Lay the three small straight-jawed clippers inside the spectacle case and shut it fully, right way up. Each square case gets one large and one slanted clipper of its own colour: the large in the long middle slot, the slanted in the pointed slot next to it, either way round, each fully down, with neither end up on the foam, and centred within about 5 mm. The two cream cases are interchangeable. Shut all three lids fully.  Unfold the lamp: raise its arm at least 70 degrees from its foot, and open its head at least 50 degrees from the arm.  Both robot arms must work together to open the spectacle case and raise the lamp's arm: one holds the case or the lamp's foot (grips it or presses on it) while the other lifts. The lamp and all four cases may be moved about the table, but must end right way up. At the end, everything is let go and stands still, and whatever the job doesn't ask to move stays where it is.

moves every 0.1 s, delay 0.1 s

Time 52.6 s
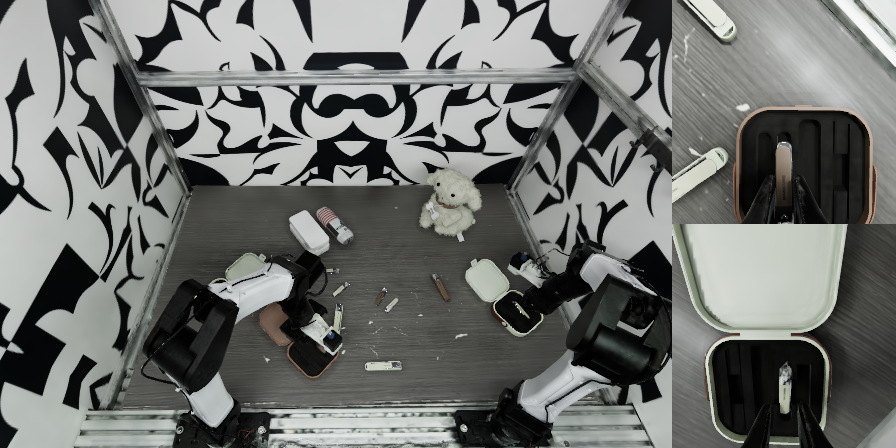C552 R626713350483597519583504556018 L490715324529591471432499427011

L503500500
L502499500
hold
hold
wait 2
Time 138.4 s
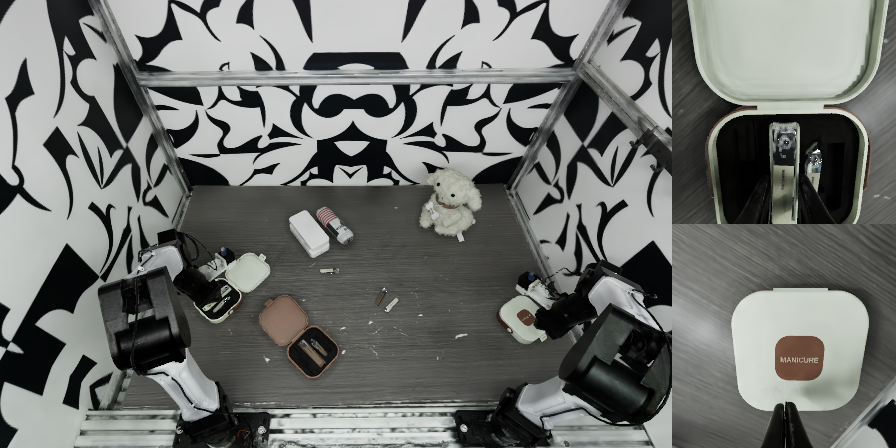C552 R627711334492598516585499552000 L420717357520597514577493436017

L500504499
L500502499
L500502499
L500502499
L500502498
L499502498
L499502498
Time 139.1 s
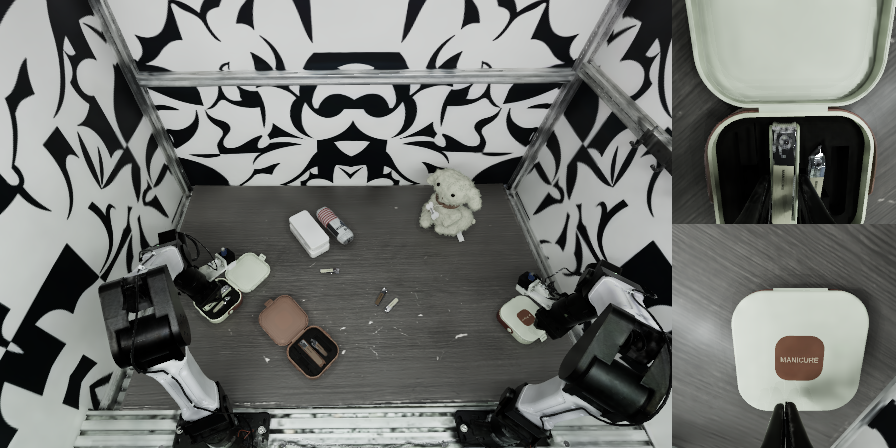C552 R627711334492598516585499552000 L420718357520597514577493437017

L499501498
L500501498
L500501498
L500501498
L499501498499500500514
L499501498499500500507
L500501498499500500505
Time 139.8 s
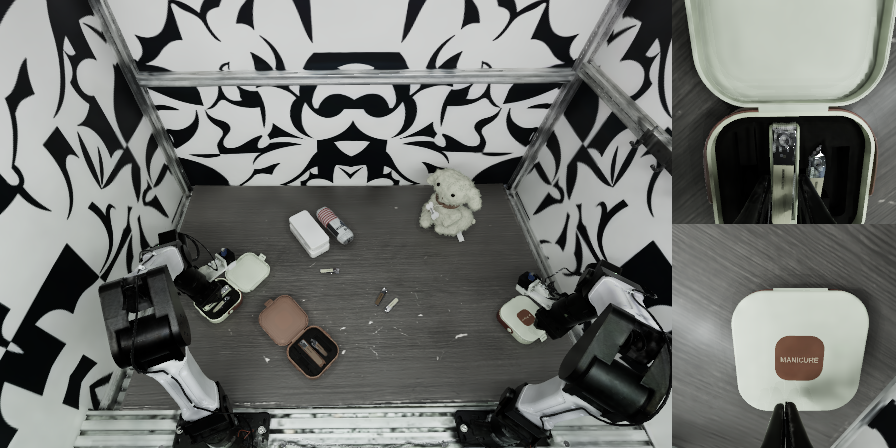C552 R627711334492598516585499552000 L420718357520597514577493437025

hold
L500501498
L500501498
L500501498
L501489499
L500477499
L510469505497501503500
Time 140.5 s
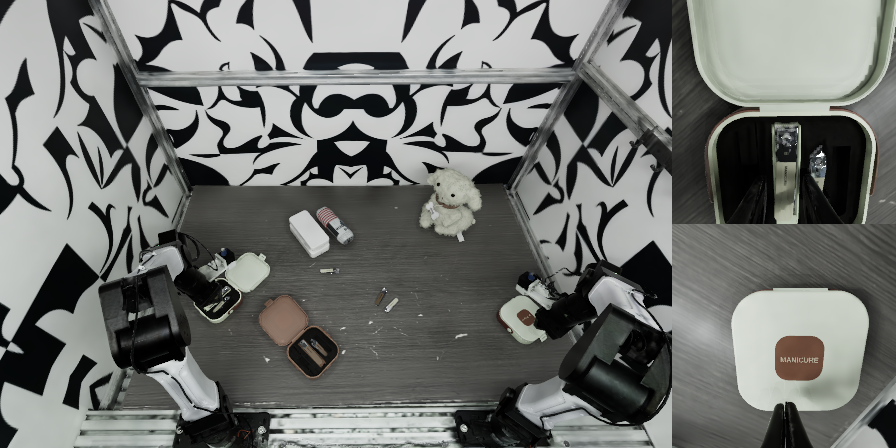C552 R627711334492598516585499552000 L420718356519597512578493437024

L520462513496502505500
L533466520495502508500
L540475520492501510500
L540486516488498511500
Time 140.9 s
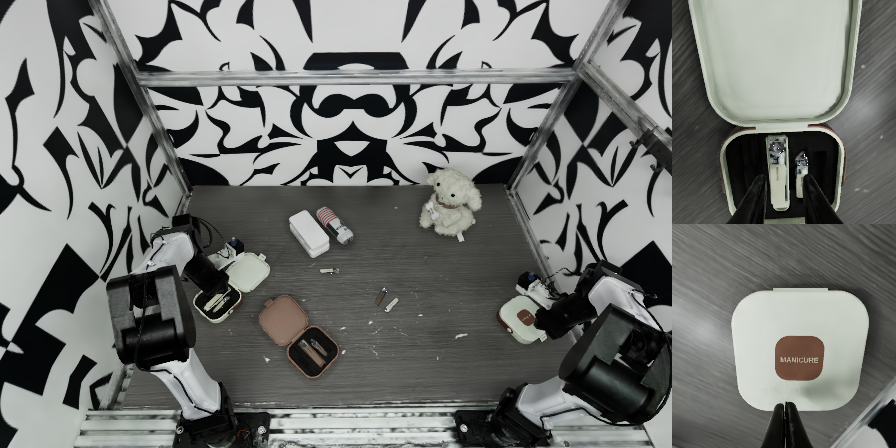C552 R627711334492598516585499552000 L430709363510599506574497433024

L525494509490496507500
L523496508489495508500
L523494508490495509500
L528492514490497509500
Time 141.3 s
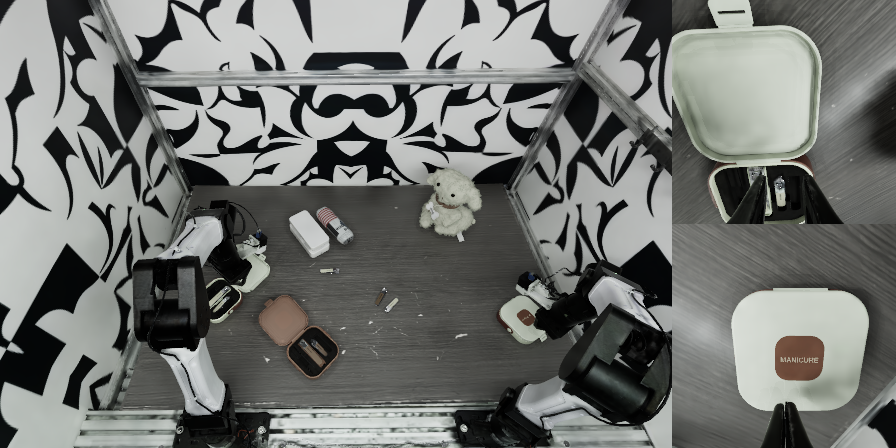C552 R627711334492598516585499552000 L437709366501600496576497435024

L529493511492498508500
L522495505492497507495
L515497502492496506495
L513498502493497505500
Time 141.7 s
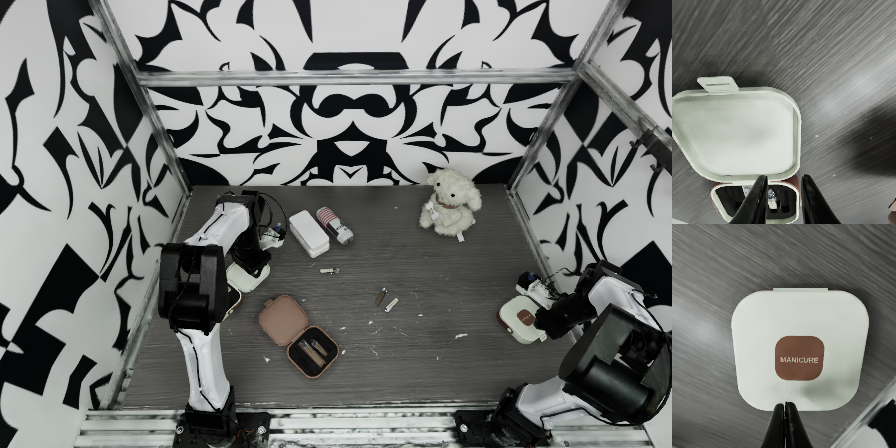C552 R627711334492598516585499552000 L446709371493599490576498435019

L512498502494498503500
L511497501495498502500
L510496502496499502500
L510497502497499502500
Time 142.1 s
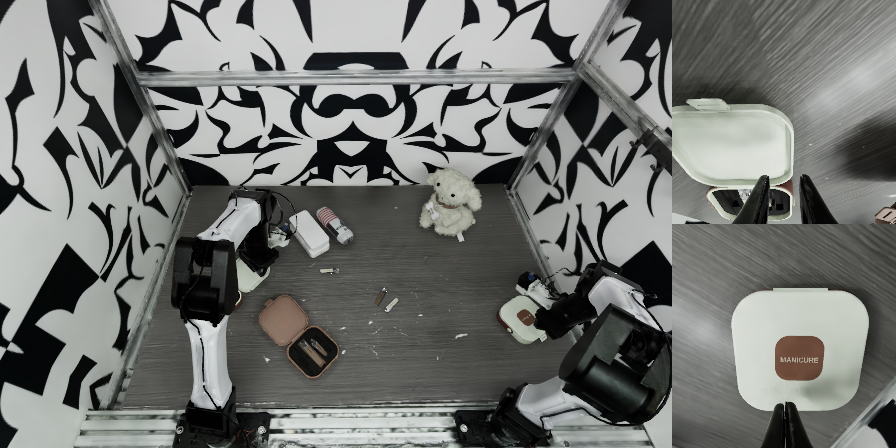C552 R627711334492598516585499552000 L449710372490598485577498436019

L511498502497500502500
L511498501497500501500
L508497501
L505496500
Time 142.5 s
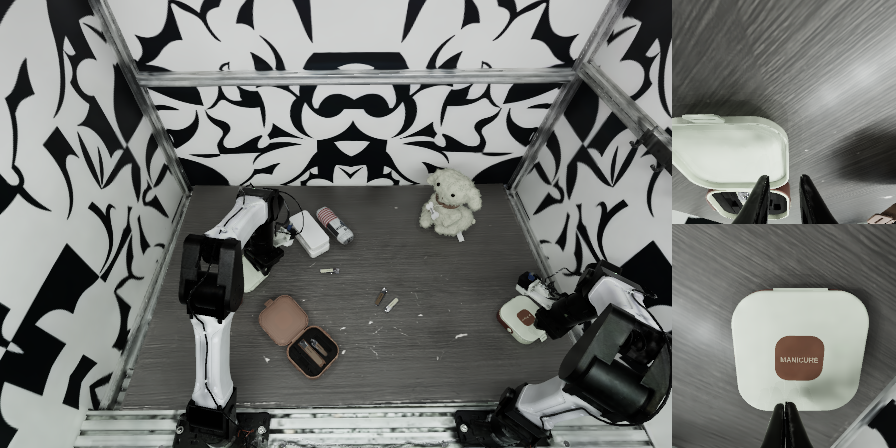C552 R627711334492598516585499552000 L451711373487598483577499436019

L503495499
L503495500
L504495500
L504496500
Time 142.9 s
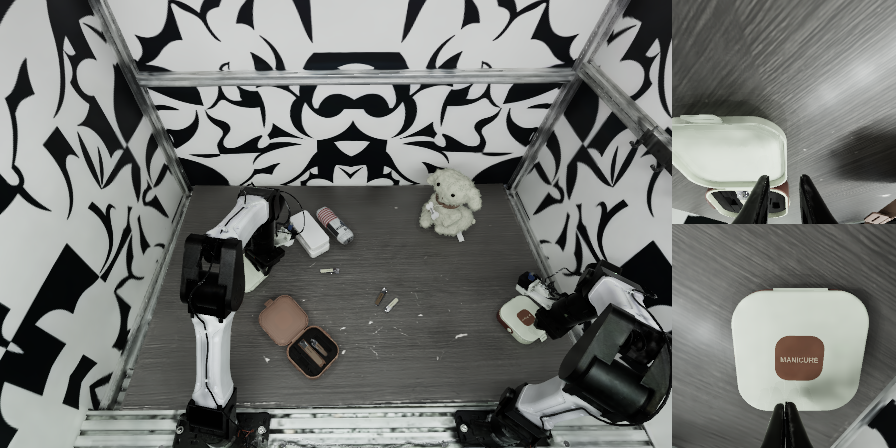C552 R627711334492598516585499552000 L451710373487598483577499436019

L503499499
L502500499
L501501499
hold
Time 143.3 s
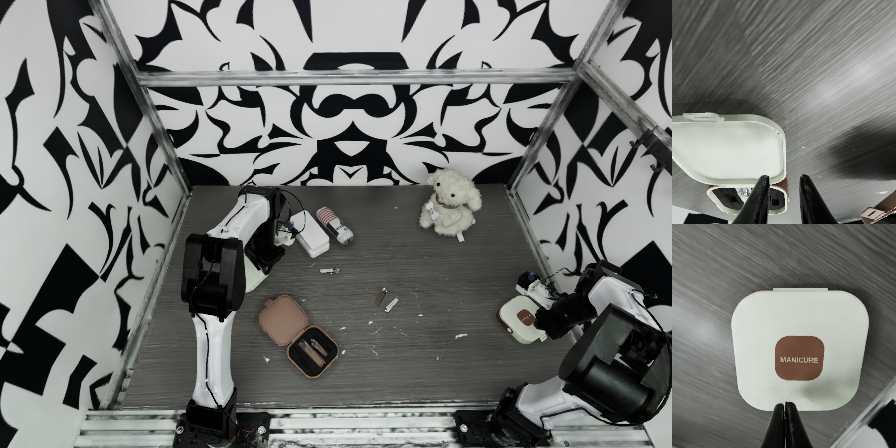C552 R627711334492598516585499552000 L451709373487597482577499436019

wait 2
L499505500500499500500
L498510500
L497513499
L497516499
L496514499
L497513501
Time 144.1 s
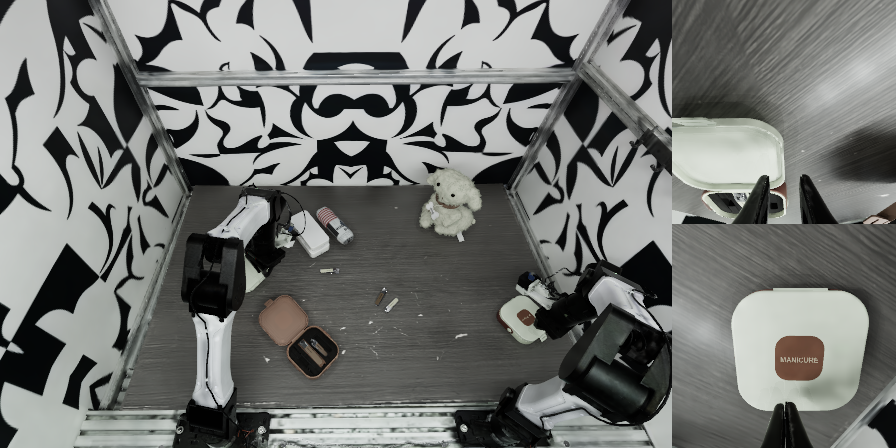C552 R627711334492598516585499552000 L451712372487597481577498436019

L496513501
L496514500
L496514500
L497511500
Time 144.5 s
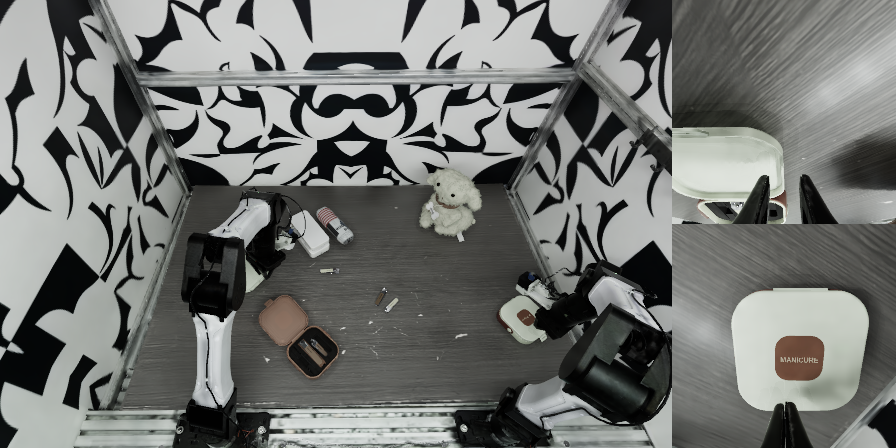C552 R627711334492598516585499552000 L451714372487597481577498436019

L497508501
L497506501
L497506500
L497506500
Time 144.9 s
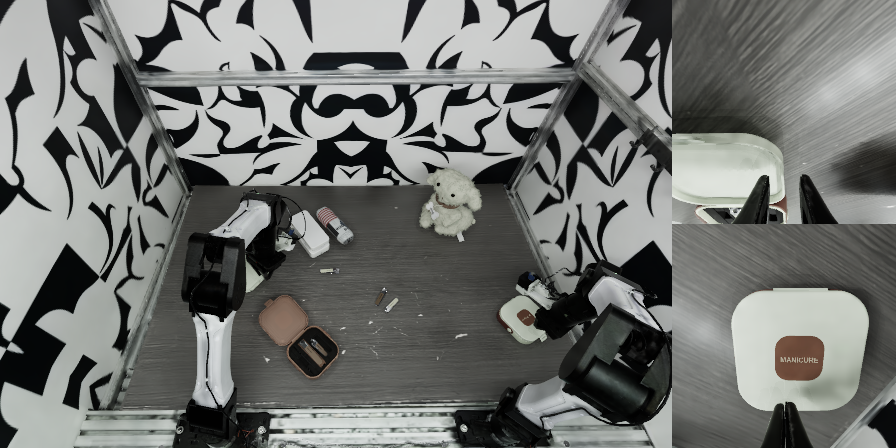C552 R627711334492598516585499552000 L451715372487597482577499436019

L497506500
L497504500
L498503500
L498502500
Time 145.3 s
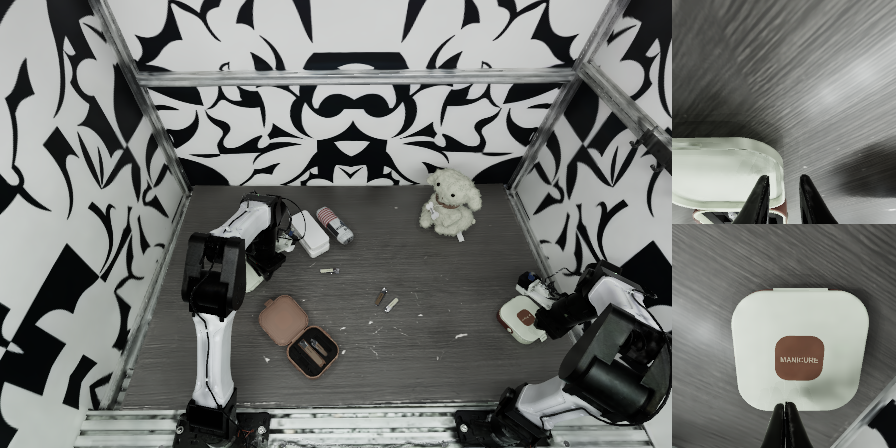C552 R627711334492598516585499552000 L451716372487597482577499436019

hold
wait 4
L500503500499499500500
L500506500
L500506500
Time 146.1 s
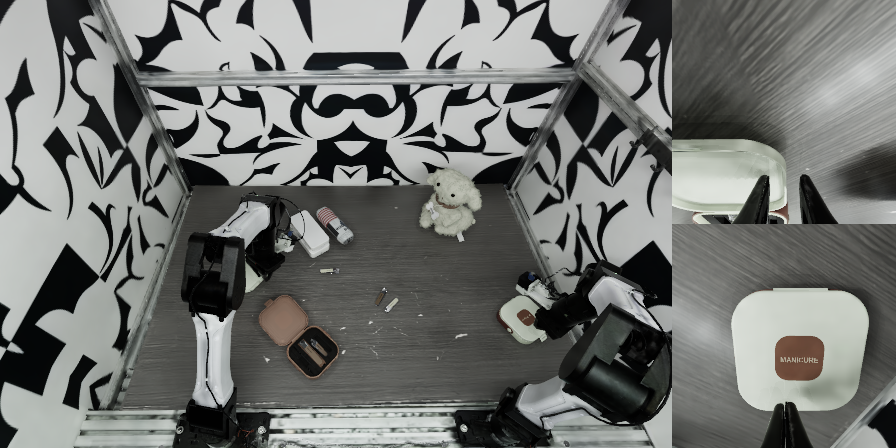C552 R627711334492598516585499552000 L450717372487597481577498437019

L500503501
hold
L500500501500500500481
L501499501500500500481
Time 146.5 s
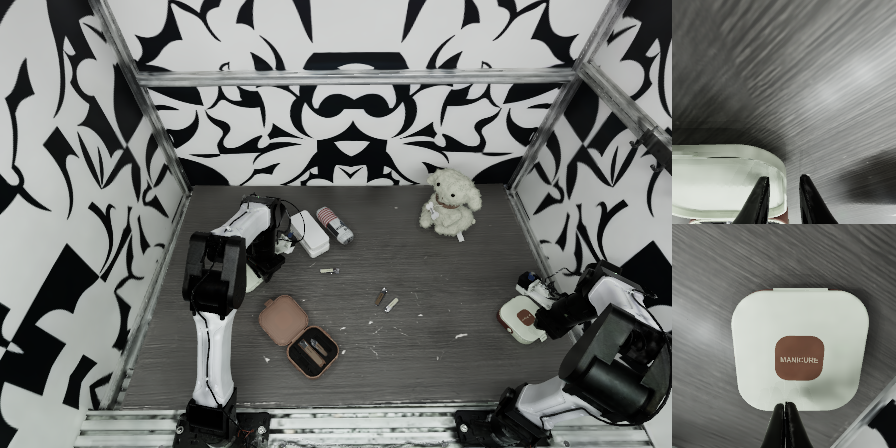C552 R627711334492598516585499552000 L450718372487597481577498437005

L501499501500500500495
hold
hold
hold
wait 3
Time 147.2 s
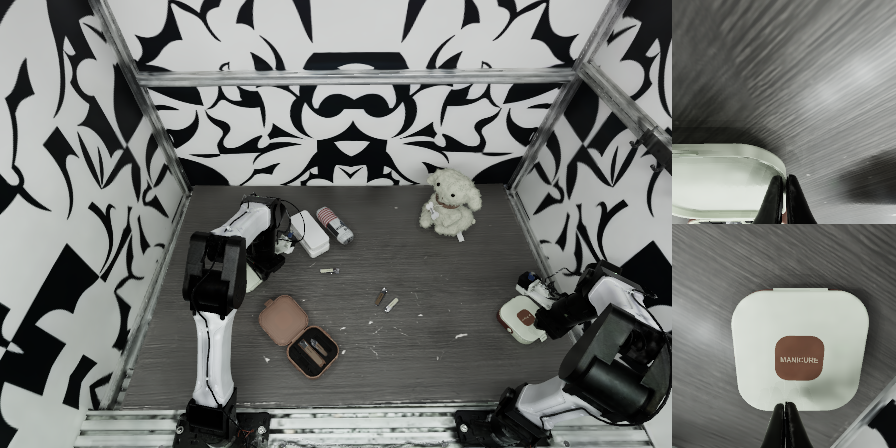C552 R627711334492598516585499552000 L450718372487597480578498437002

hold
hold
L500495500507500495500
L499490500513500490500
L499485499518500486500
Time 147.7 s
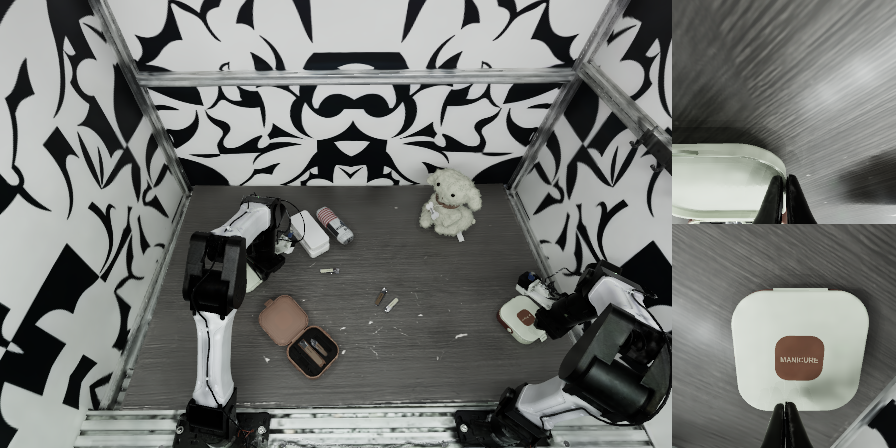C552 R627711334492598516585499552000 L450717370490598485577498437002

L499482501521500483499
L501480504523500481499
L503479506524501481499
L503479506525502481499
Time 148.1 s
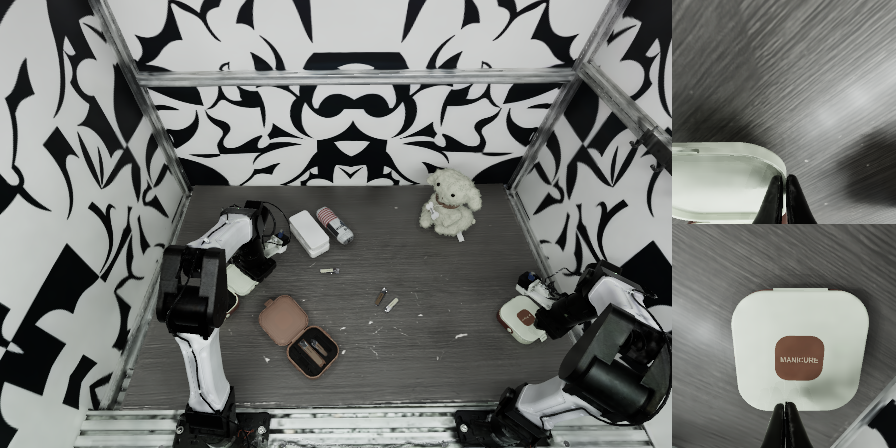C552 R627711334492598516585499552000 L448714368504600501578498438002

L503480505525502481499
L503480504525502481499
L502481503525502481499
L501482501524502481499
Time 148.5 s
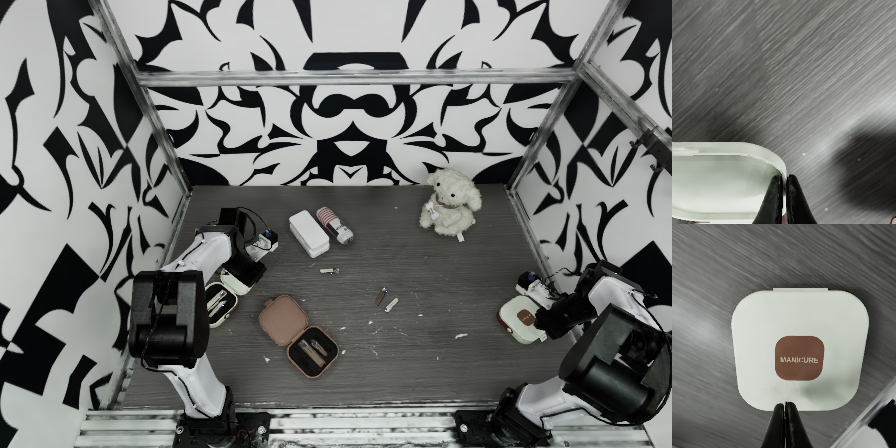C552 R627711334492598516585499552000 L446709367522594525578498438002

L501482500524502481500
L500484499524502481500
L500485497524503482499
L499486496524503482500
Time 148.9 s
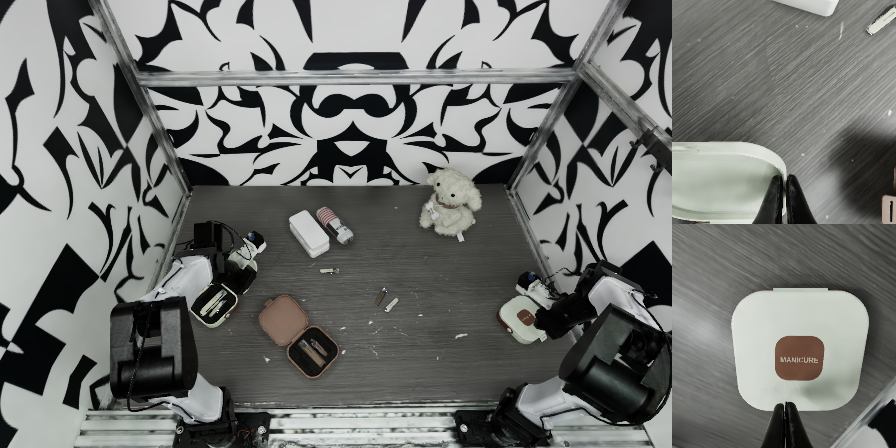C552 R627711334492598516585499552000 L445706365536584542578497438002

L499487495524503482500
L498488494524503483500
L498489493524503483499
L498490492523503483499
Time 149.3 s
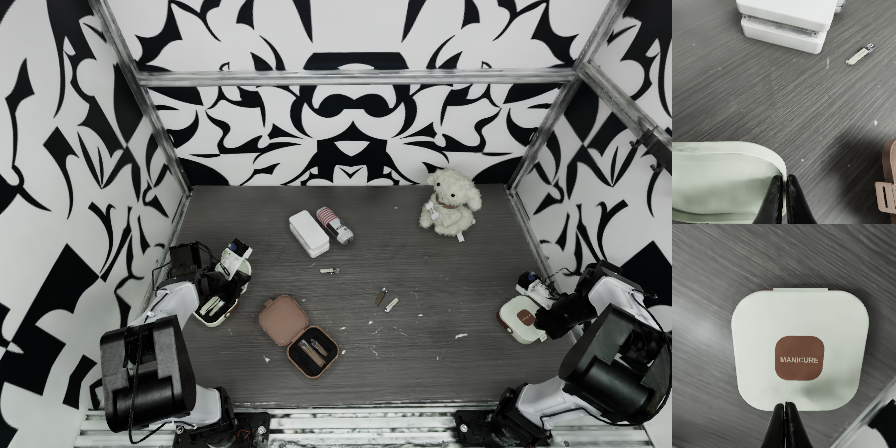C552 R627711334492598516585499552000 L442703363550562560578498437002

L498491491523503483500
L498492490521502484499
L498493491519502486500
L499494492516502488500
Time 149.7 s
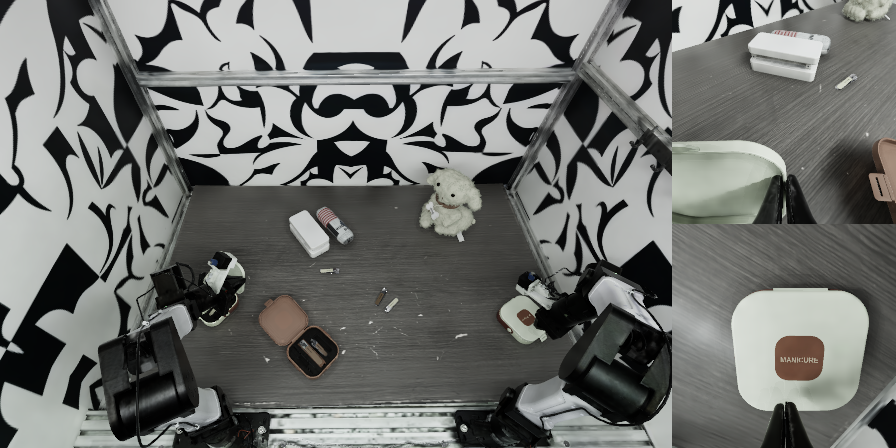C552 R627711334492598516585499552000 L440702360559540570577499436002

L500495492515501489500
L500496491514501489500
L499496491514501489500
L500497492510501492500
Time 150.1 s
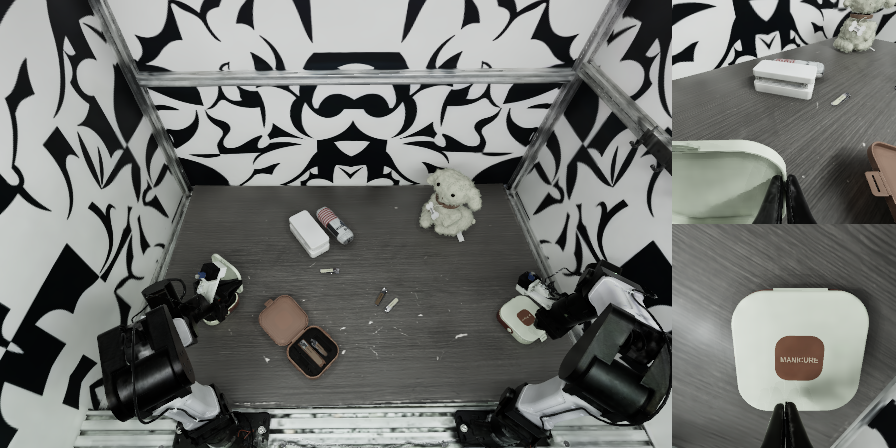C552 R627711334492598516585499552000 L438701359563525574576500436002

L502497494506500495500
L503497495502499498500
L503498496
L503498496
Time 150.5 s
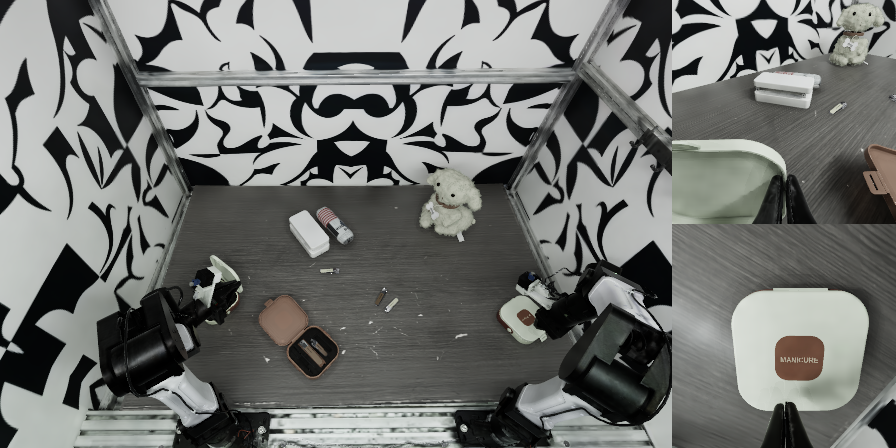C552 R627711334492598516585499552000 L438701358563519575576500435002

L503498496
L503498496
L502498498
L501498499
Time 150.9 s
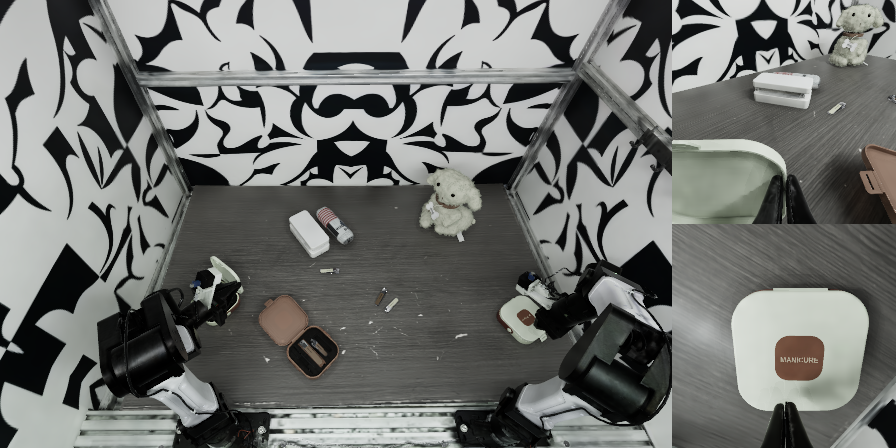C552 R627711334492598516585499552000 L439701357563519575577499436002

hold
hold
hold
hold
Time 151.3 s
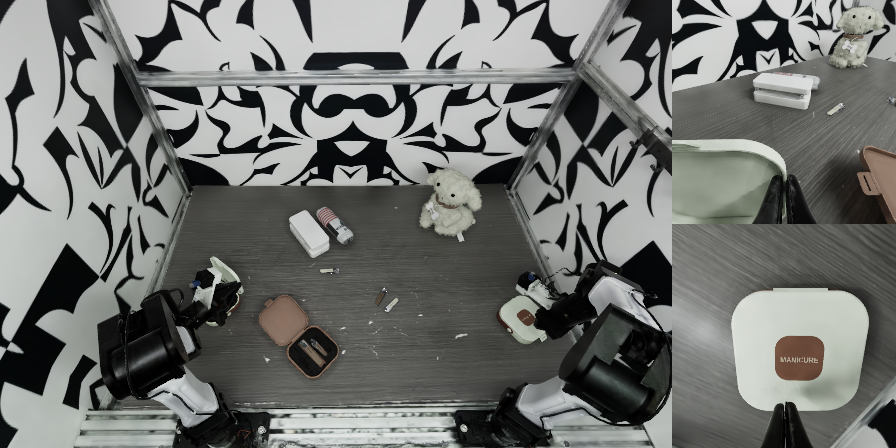C552 R627711334492598516585499552000 L439701357563519575577498436002

L500500500501500500516
L500500500501500500516
L500500500501500501511
L499499502502501502500
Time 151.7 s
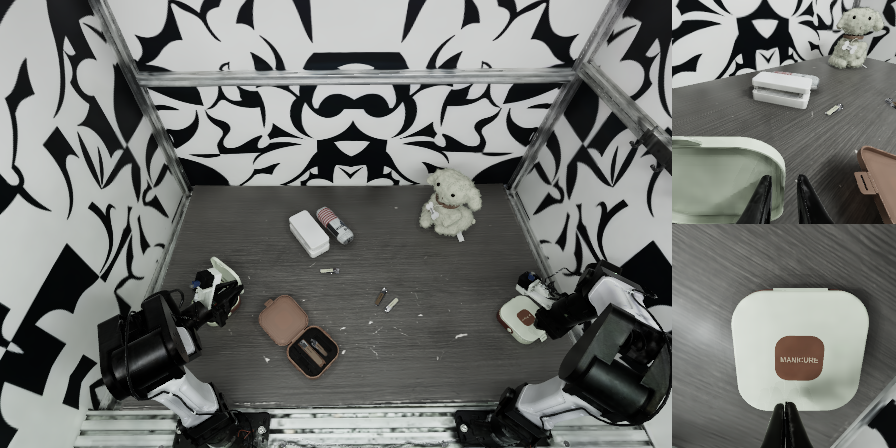C552 R627711334492598516585499552000 L439701357563519575577496436016

L499498502503501502500
L499498502
L496490498500500504500
L493482494497501505500
L495479494490501509500
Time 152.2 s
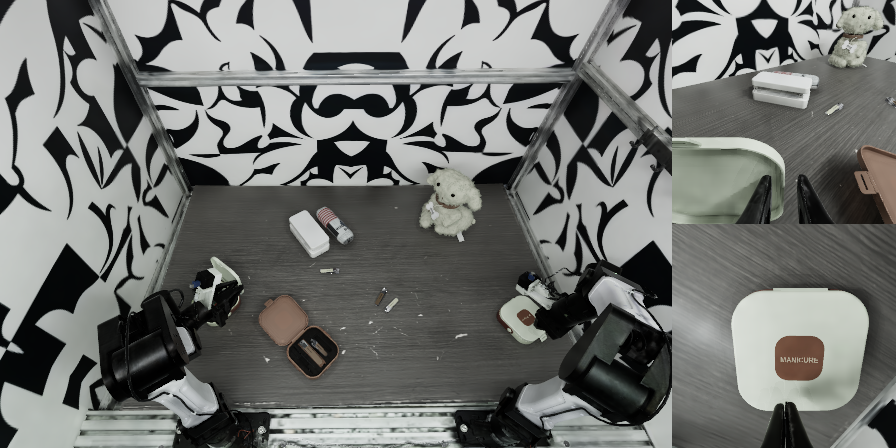C552 R627711334492598516585499552000 L438698357563520575577500436016

L498484494483501512500
L503499490474500512500
L506510486468499512500
L508511484467499513500
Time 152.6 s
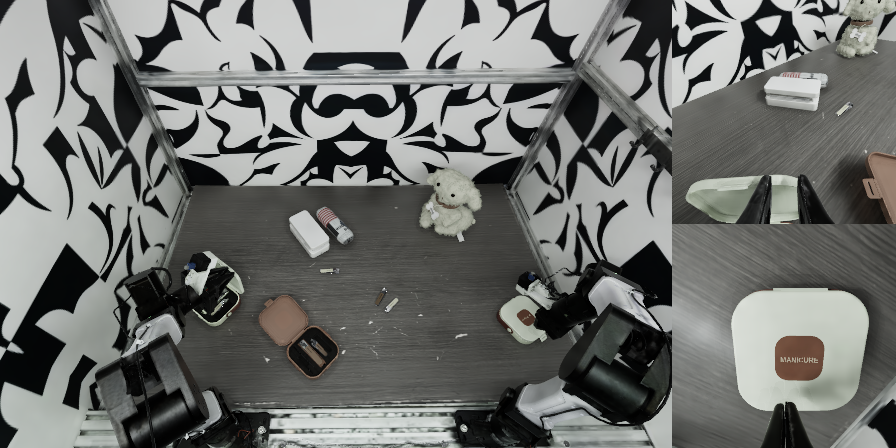C552 R627711334492598516585499552000 L436688359557540572577506436016

L506509483468498514500
L504506484469498515500
L502503485471498516500
L501502489471498517500
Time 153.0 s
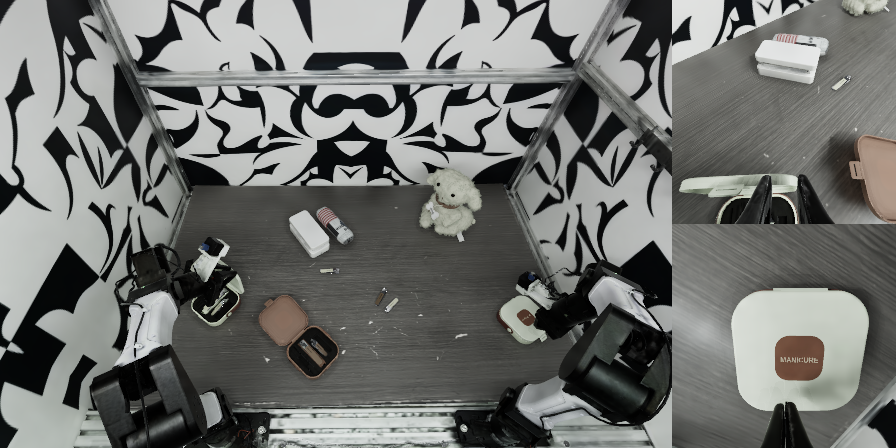C552 R627711334492598516585499552000 L437687359550562561576503436016

L500505491471497517500
L500509494470497517495
L499510496471496518495
L498510499471496518495
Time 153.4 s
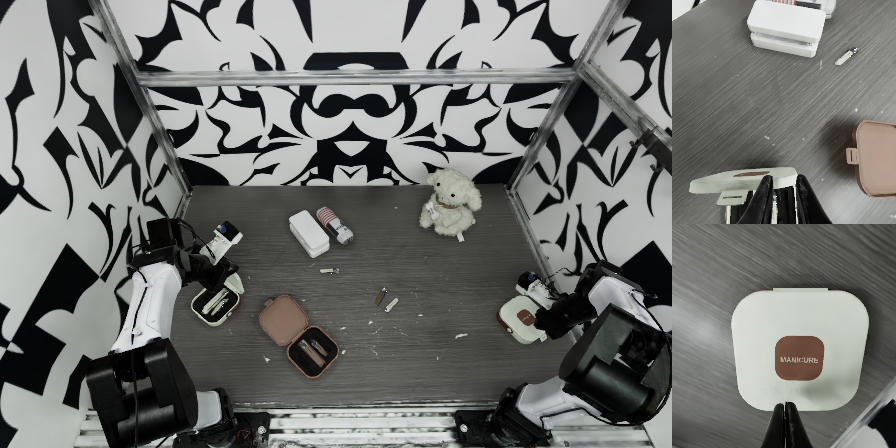C552 R627711334492598516585499552000 L439686362535584542575501434011

L497509501472495518500
L496507501472494518500
L497506501473494519500
L497505499473495519500
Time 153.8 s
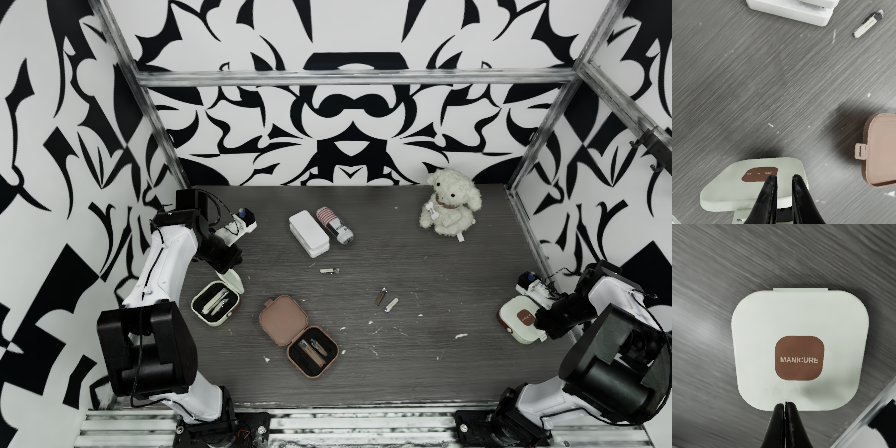C552 R627711334492598516585499552000 L440686368521594525576500435009

L497505498472495519500
L495515494475495516492
L494524489479495514492
L491528480484496509500
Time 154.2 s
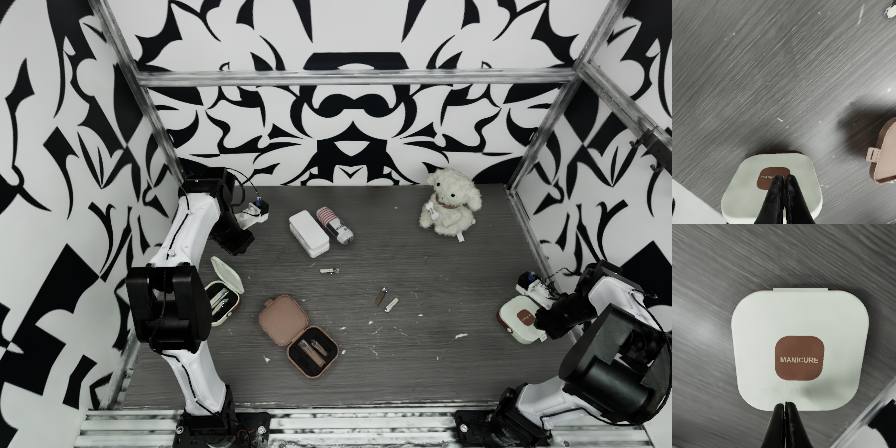C552 R627711334492598516585499552000 L440690374506600507577500436000

L490526480489496506500
L487516477493497504500
L485506476495498503500
L483495477498498502500
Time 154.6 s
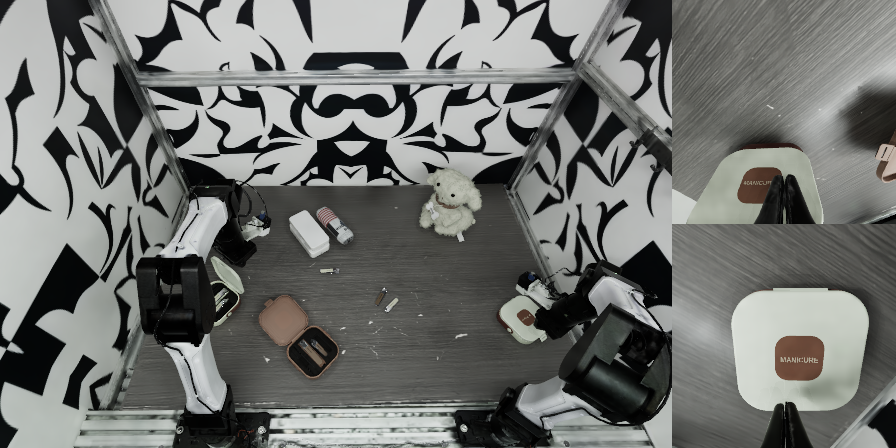C552 R627711334492598516585499552000 L439698368502600497578497437000

L481487477
L481487474502500501500
L482491472501501500500
L478500467502501499500
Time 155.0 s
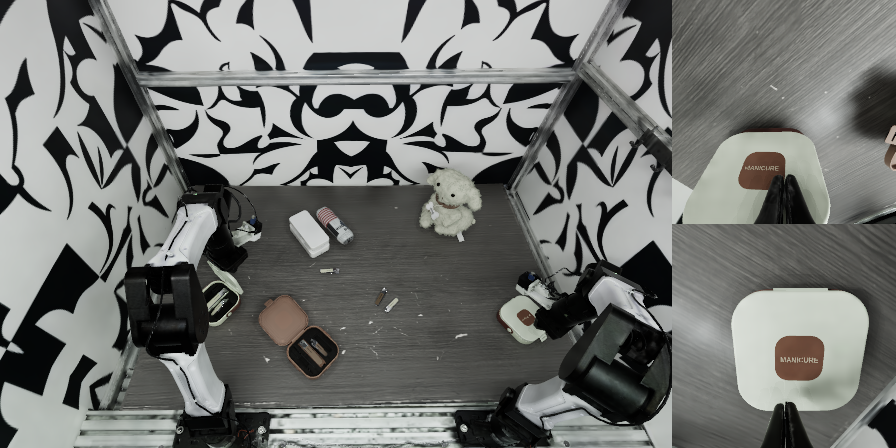C552 R627711334492598516585499552000 L432696362502600501579499439000

L476507465503501497500
L482506471502501497500
L484510477504502496500
L484516481505503496500
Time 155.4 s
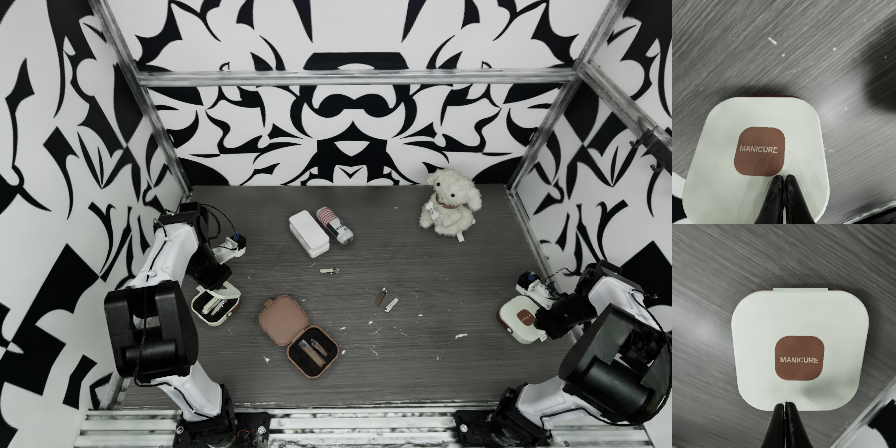C552 R627711334492598516585499552000 L426699354503600503580499440000

L489515483504503496500
L488517486504503496500
L492516492505503496500
L493518491505503496500
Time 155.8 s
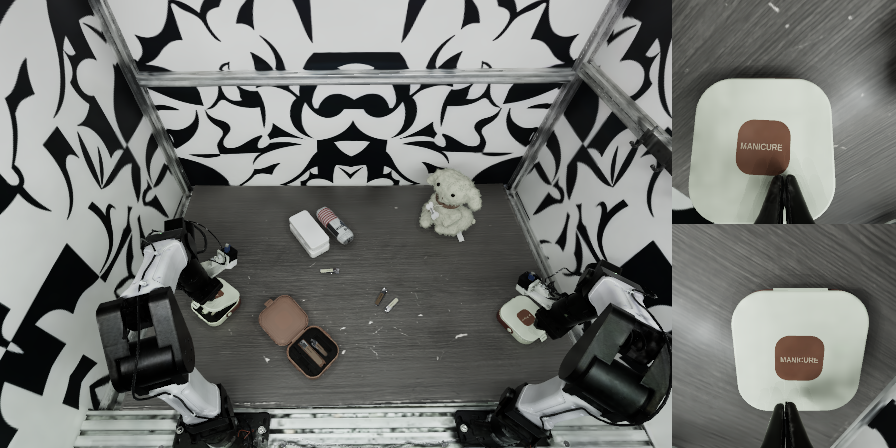C552 R627711334492598516585499552000 L421706349507600506580498440000

L494512493504502497500
L497509496504503498500
L499507498504502498500
L500508497503502497500
